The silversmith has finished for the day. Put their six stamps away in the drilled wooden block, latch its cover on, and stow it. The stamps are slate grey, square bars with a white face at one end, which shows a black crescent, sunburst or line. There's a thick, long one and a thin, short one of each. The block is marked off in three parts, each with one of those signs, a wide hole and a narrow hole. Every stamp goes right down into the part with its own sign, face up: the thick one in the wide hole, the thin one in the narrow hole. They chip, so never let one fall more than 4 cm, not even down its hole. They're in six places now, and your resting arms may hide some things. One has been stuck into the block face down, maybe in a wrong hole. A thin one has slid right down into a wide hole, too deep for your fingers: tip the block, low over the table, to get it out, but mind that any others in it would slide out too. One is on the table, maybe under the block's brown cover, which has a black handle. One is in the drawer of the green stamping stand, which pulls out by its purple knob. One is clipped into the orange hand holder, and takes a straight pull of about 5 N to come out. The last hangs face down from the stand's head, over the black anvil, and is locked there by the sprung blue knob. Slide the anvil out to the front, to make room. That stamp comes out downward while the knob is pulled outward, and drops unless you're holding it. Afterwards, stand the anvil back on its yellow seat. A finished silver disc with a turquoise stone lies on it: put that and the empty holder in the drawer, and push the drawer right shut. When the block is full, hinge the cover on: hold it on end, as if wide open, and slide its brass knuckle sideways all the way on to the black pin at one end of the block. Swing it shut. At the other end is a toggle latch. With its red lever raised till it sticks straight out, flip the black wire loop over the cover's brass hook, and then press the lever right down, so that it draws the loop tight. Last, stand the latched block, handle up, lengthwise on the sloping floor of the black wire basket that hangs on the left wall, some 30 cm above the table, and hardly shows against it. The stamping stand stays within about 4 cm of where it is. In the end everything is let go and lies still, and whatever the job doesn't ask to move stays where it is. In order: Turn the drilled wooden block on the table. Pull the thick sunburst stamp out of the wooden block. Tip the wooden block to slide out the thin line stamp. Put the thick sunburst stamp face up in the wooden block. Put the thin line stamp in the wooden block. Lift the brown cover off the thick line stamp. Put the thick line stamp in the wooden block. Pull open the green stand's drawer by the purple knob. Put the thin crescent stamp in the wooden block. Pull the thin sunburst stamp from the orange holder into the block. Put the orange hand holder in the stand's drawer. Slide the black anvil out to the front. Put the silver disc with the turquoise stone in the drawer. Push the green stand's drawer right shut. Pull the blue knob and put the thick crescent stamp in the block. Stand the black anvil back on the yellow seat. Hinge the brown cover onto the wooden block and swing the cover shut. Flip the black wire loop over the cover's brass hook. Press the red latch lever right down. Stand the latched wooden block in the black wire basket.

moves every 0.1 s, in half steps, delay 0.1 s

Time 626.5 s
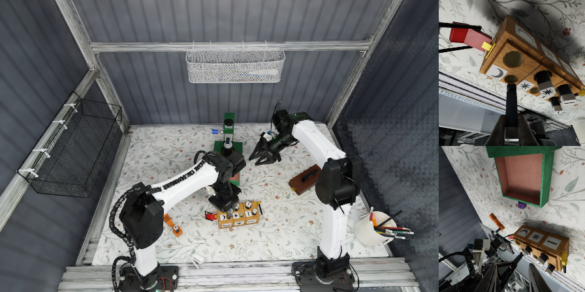C550 R532676374431570482572566479035 L510689328523594476573500568013

L501496503
L503496503
L503498503
hold
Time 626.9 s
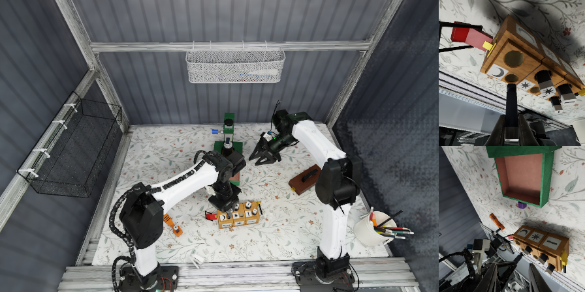C550 R532676374431570482572566479035 L510689328523594476573500568013

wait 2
L497510503499498502490
L493518506496498505490
L493522506496496505490
L494518504496498505490
L496514500497498503490
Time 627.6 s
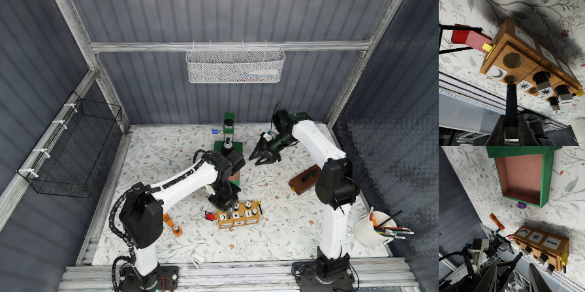C550 R532676374431570483572566479035 L510689329523594476572500569013

L496514498
L496514498
L496514498
L496514498
L496514498
L498514499
L502514501
L505516504
